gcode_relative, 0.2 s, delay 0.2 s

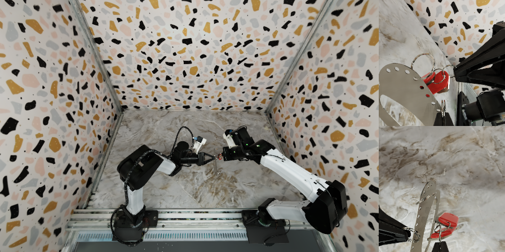R 265 -124 164, 40 33 -85, 25 -94 -25, 2. L 258 -68 137, 9 -99 -14, -58 -17 80, 2. Camera -144 77 874, 64 -3 -76, -1 -100 3

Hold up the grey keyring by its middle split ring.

T1 G91 G1 X0.0 Y0.0 Z0.0 A0.0 B0.0 C0.0 S0.0
T2 G91 G1 X-0.6 Y0.4 Z-0.2 A0.3 B0.0 C-0.1 S0.0
